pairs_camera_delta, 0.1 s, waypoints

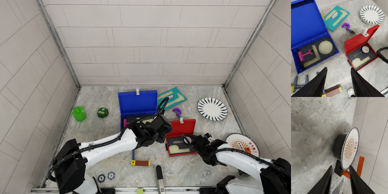R 418 295 816, 73 15 67, 58 -64 -50, 39. L 61 168 795, 27 4 96, 91 30 -27, 57. Camera 886, 1 -65 -76

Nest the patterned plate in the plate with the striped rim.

R: position x=+10 y=+9 z=-2 rotation rx=-0.8 ry=+3.7 rz=-5.4 grip=-1 | L: position x=+0 y=+1 z=+2 rotation rx=-0.8 ry=+0.0 rz=+0.3 grip=-1
